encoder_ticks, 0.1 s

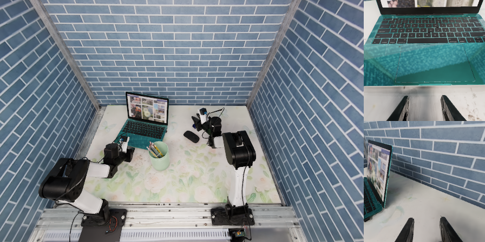R joints 8 121 60 54 -26 -5, 534 -155 132, 82 55 -11, 56 -83 3, 35. L joints -5 91 21 36 7 5, 358 252 35, 80 -20 -56, -24 -97 0, 42. Camera -127 -58 886, 64 -1 -77, -1 -100 1
2144,3419,2728,2662,1756,1990,35,1986,3088,2282,2460,2125,2104,42

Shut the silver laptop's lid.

2177,3584,3003,2534,1609,1995,16,1981,3090,2293,2454,2133,2110,41
